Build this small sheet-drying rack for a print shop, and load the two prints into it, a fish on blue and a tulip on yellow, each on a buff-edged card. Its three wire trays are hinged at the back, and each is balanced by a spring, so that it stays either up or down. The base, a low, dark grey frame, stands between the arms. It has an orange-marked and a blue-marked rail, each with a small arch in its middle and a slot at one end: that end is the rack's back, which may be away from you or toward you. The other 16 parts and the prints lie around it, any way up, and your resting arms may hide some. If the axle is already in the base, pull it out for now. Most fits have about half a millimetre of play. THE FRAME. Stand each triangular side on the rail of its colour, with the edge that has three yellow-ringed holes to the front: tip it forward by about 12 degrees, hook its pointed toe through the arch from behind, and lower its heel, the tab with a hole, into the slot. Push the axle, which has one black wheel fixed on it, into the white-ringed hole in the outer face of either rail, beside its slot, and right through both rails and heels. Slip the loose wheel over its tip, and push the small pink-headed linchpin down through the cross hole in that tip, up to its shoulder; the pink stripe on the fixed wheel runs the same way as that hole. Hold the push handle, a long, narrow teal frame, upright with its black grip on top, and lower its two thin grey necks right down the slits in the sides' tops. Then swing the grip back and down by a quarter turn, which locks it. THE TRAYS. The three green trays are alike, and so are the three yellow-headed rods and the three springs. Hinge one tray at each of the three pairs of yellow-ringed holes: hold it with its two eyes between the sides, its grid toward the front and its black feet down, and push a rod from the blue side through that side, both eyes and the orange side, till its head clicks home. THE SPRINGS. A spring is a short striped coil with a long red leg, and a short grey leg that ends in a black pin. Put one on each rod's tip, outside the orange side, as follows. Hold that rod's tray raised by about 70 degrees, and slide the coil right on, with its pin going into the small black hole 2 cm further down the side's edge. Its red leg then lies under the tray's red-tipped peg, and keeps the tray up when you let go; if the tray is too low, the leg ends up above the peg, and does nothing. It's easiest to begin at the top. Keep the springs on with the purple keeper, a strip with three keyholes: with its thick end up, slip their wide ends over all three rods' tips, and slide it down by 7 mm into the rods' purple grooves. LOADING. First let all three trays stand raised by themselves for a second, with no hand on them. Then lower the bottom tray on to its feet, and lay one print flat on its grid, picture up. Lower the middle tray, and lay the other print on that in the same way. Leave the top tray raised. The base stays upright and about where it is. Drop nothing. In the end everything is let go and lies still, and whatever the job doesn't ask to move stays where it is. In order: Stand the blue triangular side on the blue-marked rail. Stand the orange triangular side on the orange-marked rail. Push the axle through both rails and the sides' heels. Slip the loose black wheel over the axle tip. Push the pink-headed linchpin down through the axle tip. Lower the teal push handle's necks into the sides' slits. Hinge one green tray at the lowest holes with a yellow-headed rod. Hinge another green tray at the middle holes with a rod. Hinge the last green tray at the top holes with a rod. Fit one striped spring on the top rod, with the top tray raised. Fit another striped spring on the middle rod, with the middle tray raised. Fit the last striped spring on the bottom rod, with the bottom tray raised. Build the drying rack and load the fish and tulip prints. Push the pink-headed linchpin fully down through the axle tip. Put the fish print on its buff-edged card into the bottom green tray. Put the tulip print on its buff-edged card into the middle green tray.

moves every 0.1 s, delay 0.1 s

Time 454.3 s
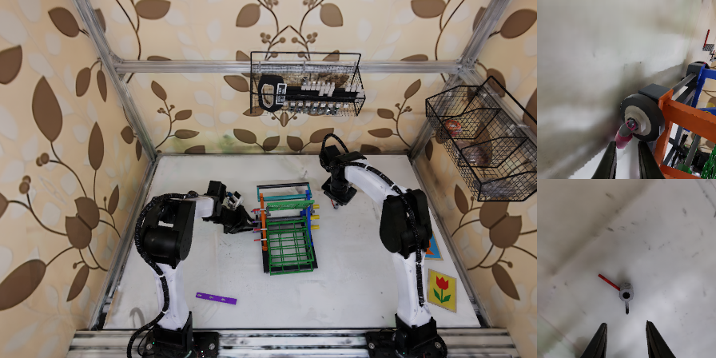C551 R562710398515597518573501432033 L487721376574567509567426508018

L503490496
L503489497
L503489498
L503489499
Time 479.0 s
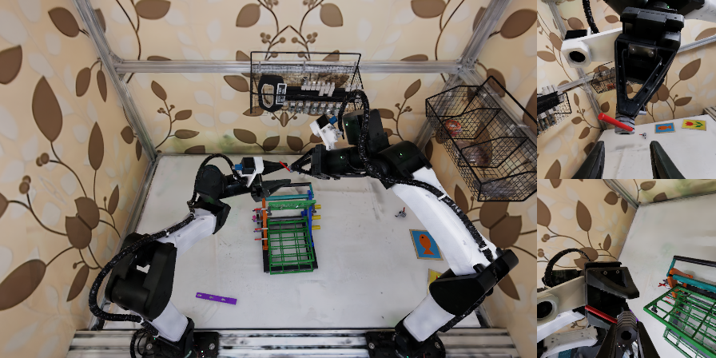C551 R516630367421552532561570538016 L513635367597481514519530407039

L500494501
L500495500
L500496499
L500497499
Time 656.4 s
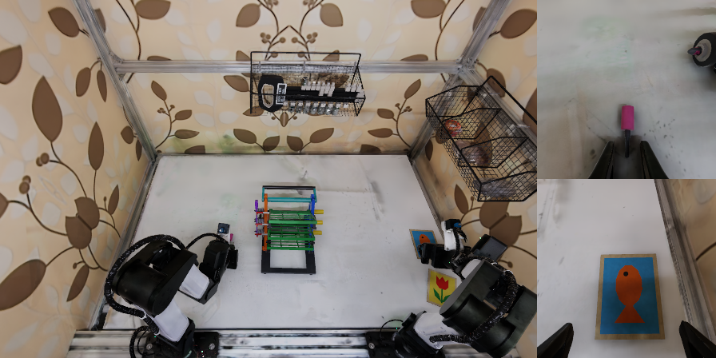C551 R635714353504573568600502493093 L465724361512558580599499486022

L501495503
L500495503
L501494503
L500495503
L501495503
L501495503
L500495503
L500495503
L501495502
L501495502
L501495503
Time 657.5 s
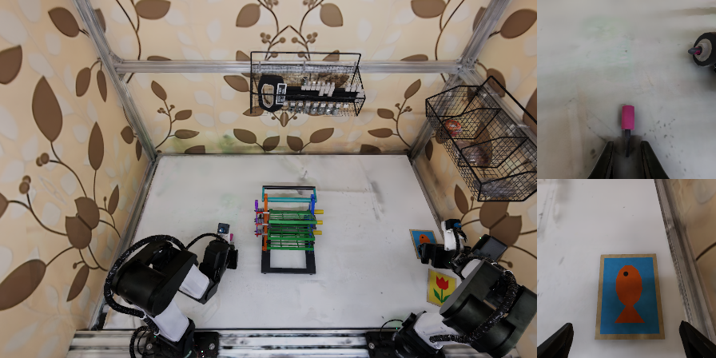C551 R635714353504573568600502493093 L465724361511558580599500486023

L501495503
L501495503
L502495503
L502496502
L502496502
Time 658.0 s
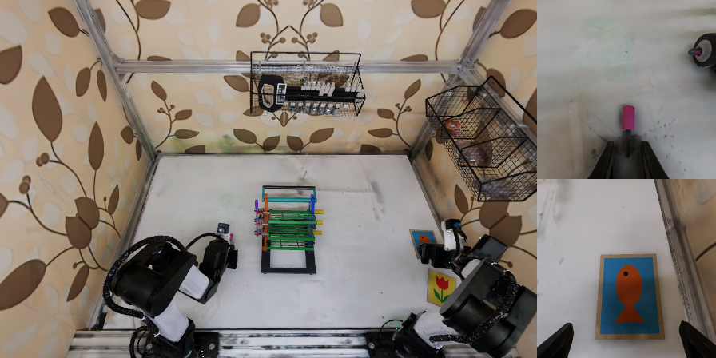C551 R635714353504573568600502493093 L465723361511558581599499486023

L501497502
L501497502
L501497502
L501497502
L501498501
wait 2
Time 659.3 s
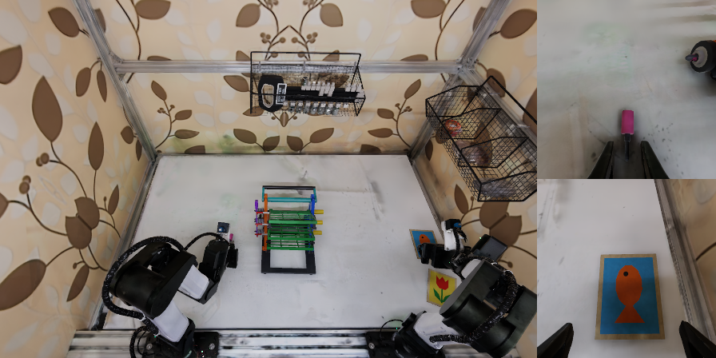C551 R635714353504573568600502493093 L465721362512556582599499486023

L497503488489503505500
L497507490484507507500
L497513492480510509500
L494515493475512510500
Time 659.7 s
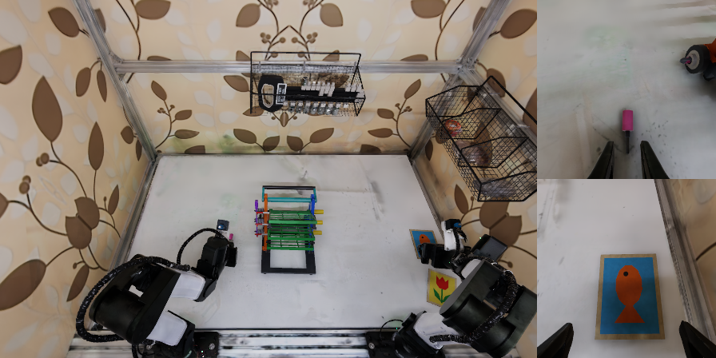C551 R635714353504573568600502493093 L465718362512562578599501484023

L493517490472513510500
L490511487470514508500
L489506484470514505500
L487498479470513502500
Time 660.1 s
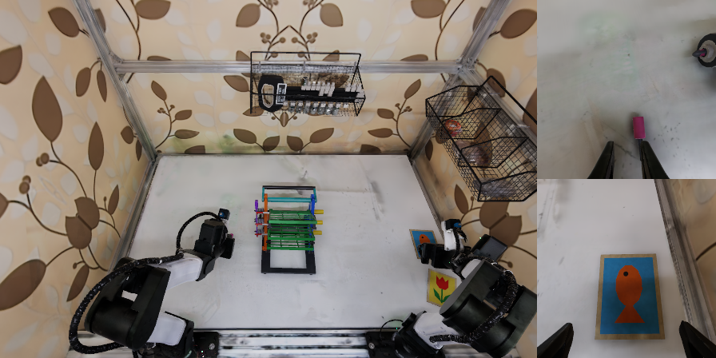C551 R635714353504573568600502493093 L461717365513576563597504476023

L488494474470513500500
L487488470470510497500
L487484467470508496500
L491486471467502497500
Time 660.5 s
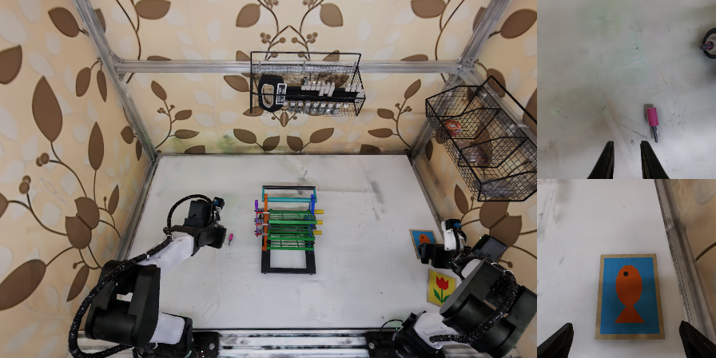C551 R635714353504573568600502493093 L456710365516587546595498470023

L497490476464498498500
L505500482460495501500
L509508483457493504500
L512511481456492507500
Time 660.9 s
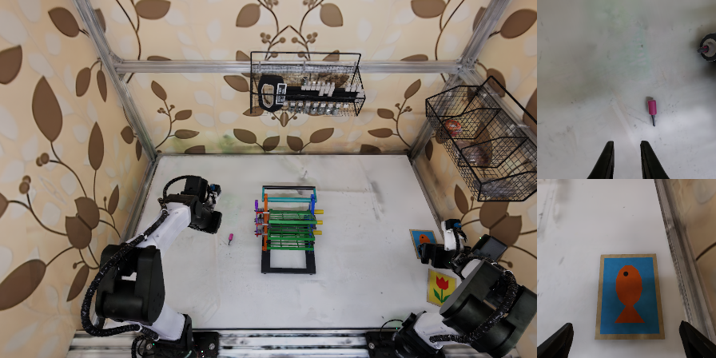C551 R635714353504573568600502493093 L456704369515596524596491474023

L512510479456492509500
L510510477457492512500
L508509476458492514500
L507510475462493514500
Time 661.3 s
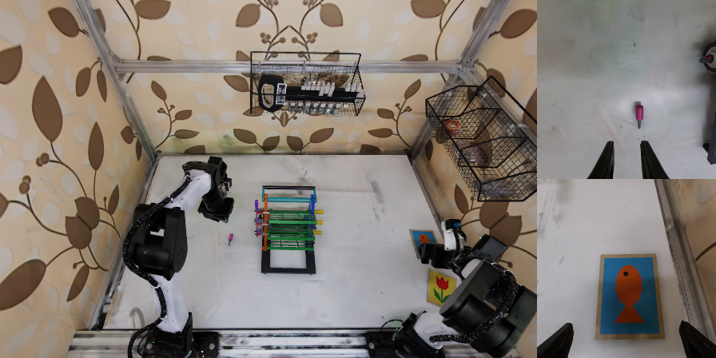C551 R635714353504573568600502493093 L463706375508600495598491482023

L506510474466495514500
L505510477473496511500
L505510483480498508500
L500506481483498506500
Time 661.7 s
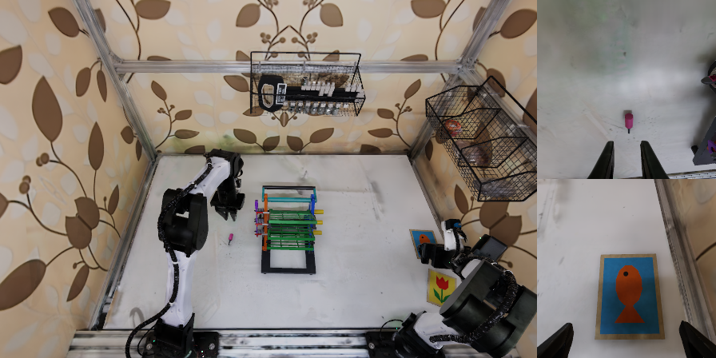C551 R635714353504573568600502493093 L468711378501598479599496485023

L496503479485498505500
L493501476486498504500
L493501476487498504500
L493501477487499504500
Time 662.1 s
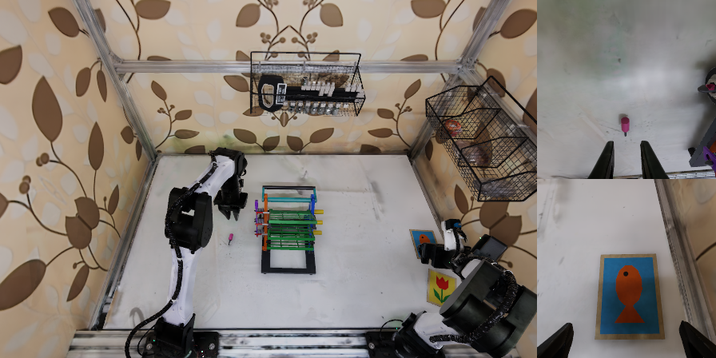C551 R635714353504573568600502493093 L468711378500597478599497485023

L493501477487499504500
L494501479488499503500
L495500482490499502500
L496498486493499502500
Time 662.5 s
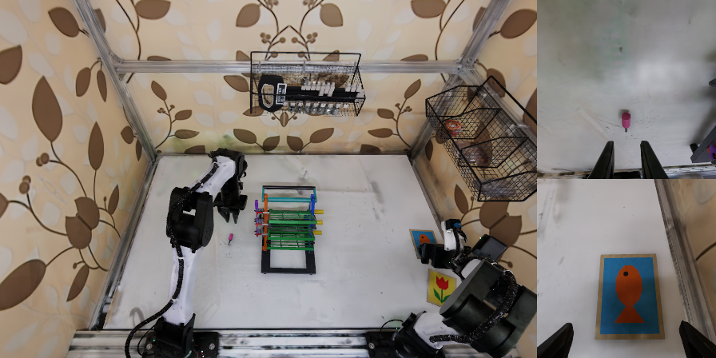C551 R635714353504573568600502493093 L467712375498596471599498486023

L498497490496499501500
L499498494
L500499497
hold
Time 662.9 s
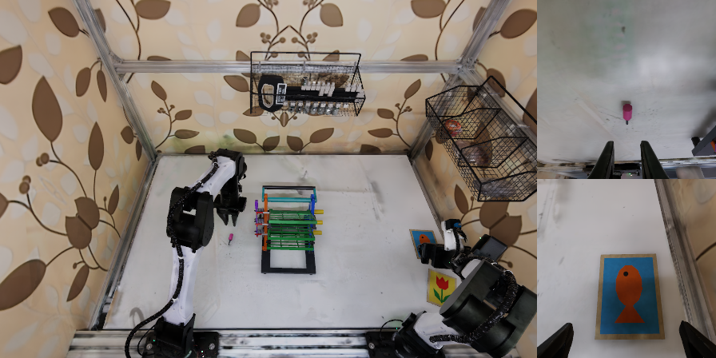C551 R635714353504573568600502493093 L467711372497594467599499487023

hold
hold
L501511503503501499500
L503522506507501498500
L502531501507501498500
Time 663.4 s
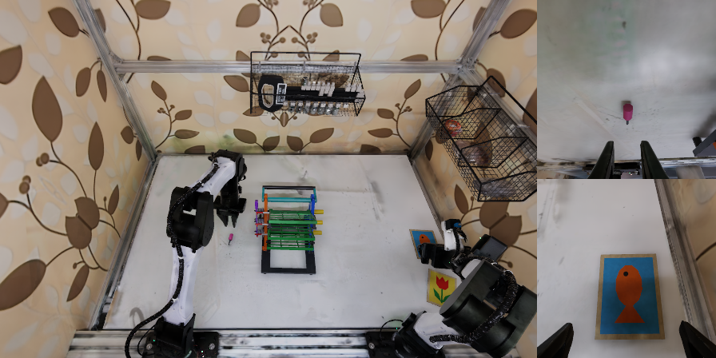C551 R635714353504573568600502493093 L466715370496594465599499487023

L503531500508501497500
L503519499506501498500
L503510499505501498500
L504501504505501498500
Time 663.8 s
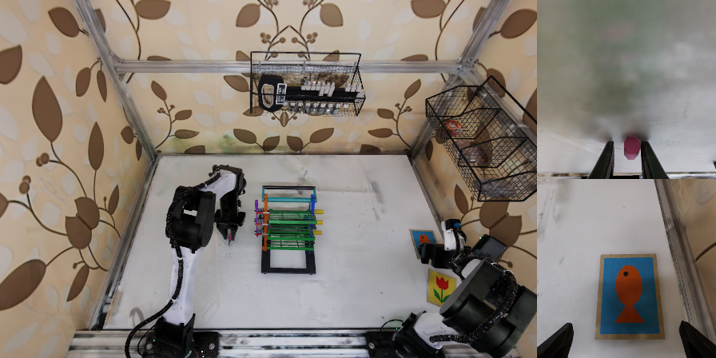C551 R635714353504573568600502493093 L465724365496593463599499487023

L503500505505501498500
L504500506505501499500
L504500506505501499500
L504500506504501498500
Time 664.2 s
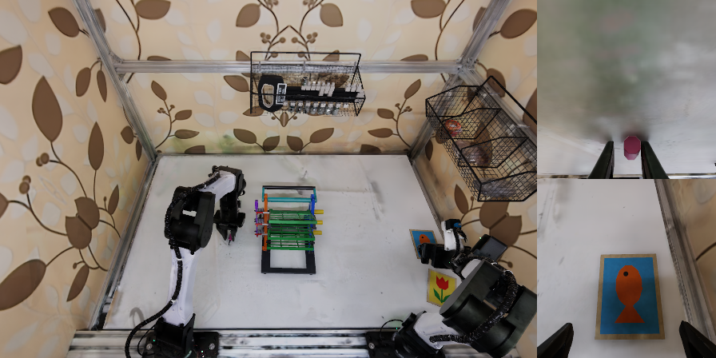C551 R635714353504573568600502493093 L465724365496593463599499487023

L504500506504501498500
L504500506504501499500
L503500506504501499500
L503500506503501499500
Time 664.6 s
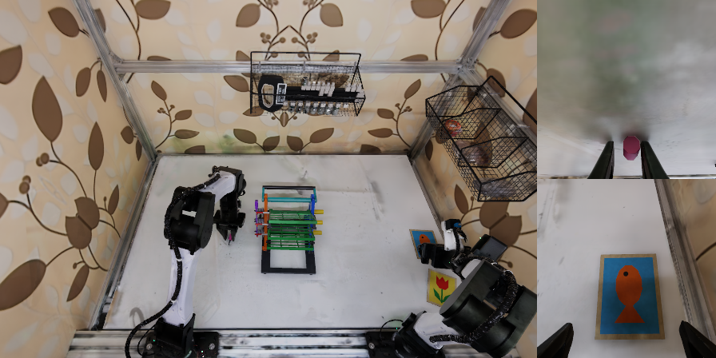C551 R635714353504573568600502493093 L466725366496594465599499486023

L501500504
L500500503
L500500503
L500500503
L500500502
L500500503
L500500502
L500500502
L500500502
L501500502
L501500502
hold
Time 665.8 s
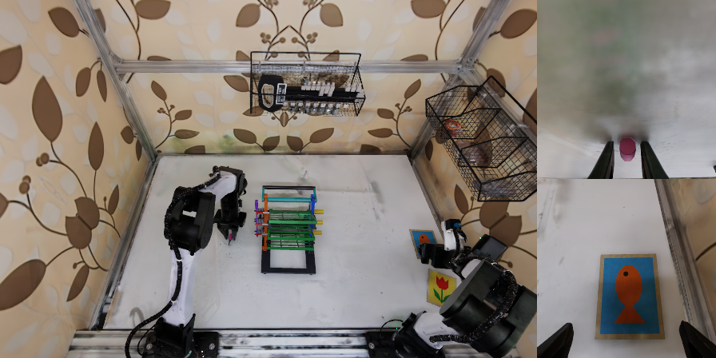C551 R635714353504573568600502493093 L466725366496594467599499486023

hold
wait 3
L498499500
L497497501
L498498501
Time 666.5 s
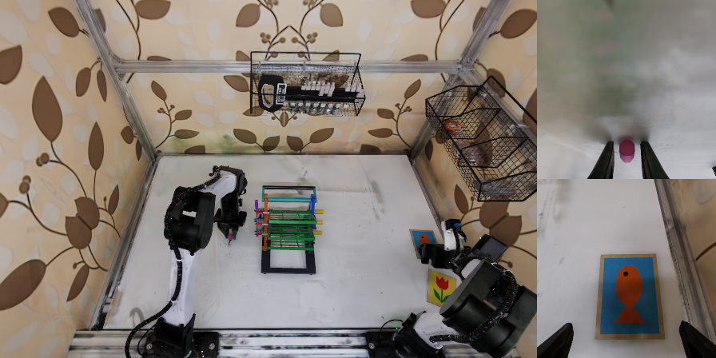C551 R635714353504573568600502493093 L467724368497595469599498485023

L498498498
L497499495497499501500
L496500493496499501500
L496500492495499501476
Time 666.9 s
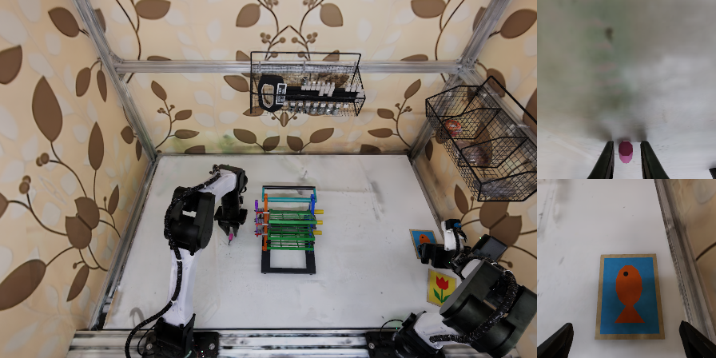C551 R635714353504573568600502493093 L467724370497596471599498485023

L496500492495499501476
L496500492495499501489
L496500491495499501489
L496500491495499501489
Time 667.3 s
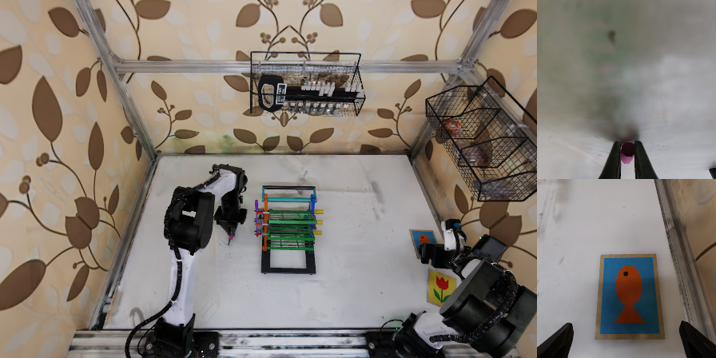C551 R635714353504573568600502493093 L467724369497595470599498485011

L498501493496500501490
L499502495497500501490
L500502497
hold
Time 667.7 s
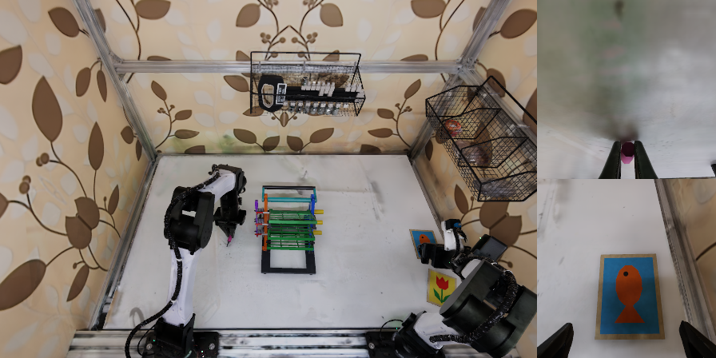C551 R635714353504573568600502493093 L466724368497594467599498486011

hold
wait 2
L503489496498501498490
L505479491495503496490
L516475495494507482490
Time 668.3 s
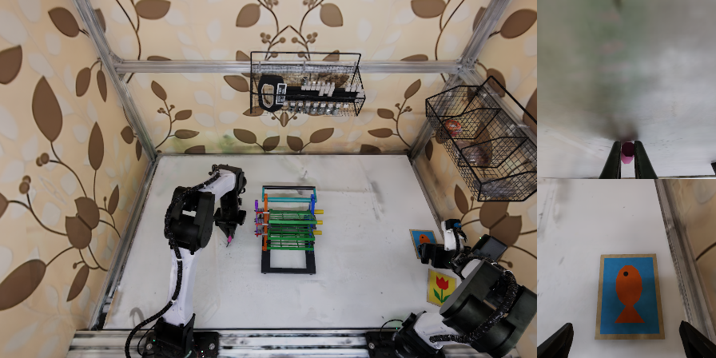C551 R635714353504573568600502493093 L467721367499594465599495484011

L527475501494510469490
L533481511497512456490
L535488518499513449490
L531492523503512446490
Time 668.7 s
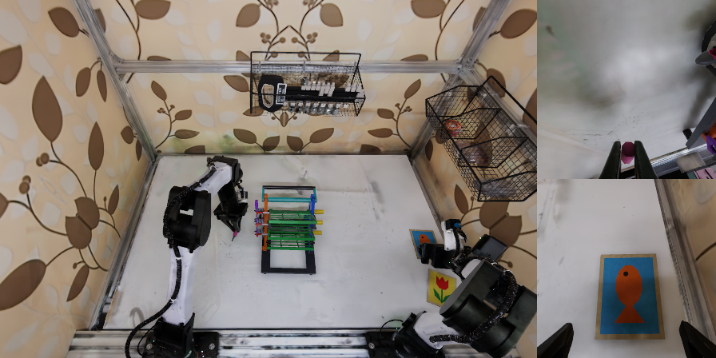C551 R635714353504573568600502493093 L474716371525589463591465477011

L530490527507510445490
L526482532513507446490
L522476537518505447490
L515474539522502450490
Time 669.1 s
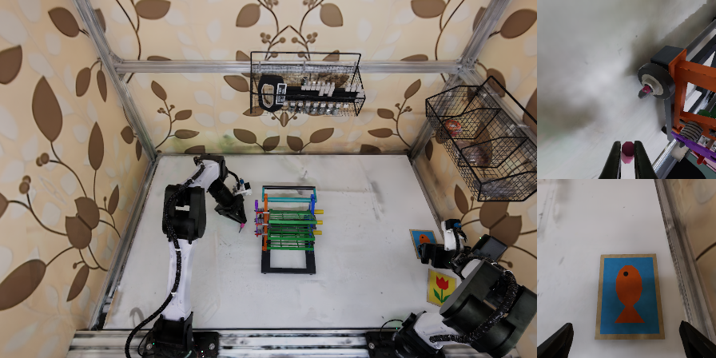C551 R635714353504573568600502493093 L479715383566568468558427465011

L509474540524499453490
L503480537522496462490
L500486535520495469490
L508495521512496481490
